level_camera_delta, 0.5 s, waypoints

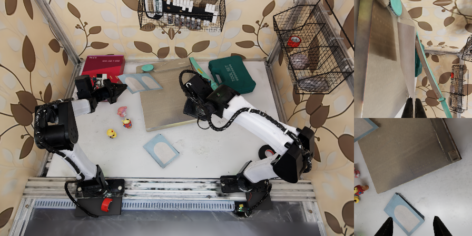R 46 702 433, -24 88 41, 92 34 -20, 44. L -261 764 609, 75 29 60, 24 -96 17, 1. Camera 919, -2 87 50, 100 2 0

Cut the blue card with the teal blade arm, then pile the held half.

R535453534505475476501 L565513492499536501499
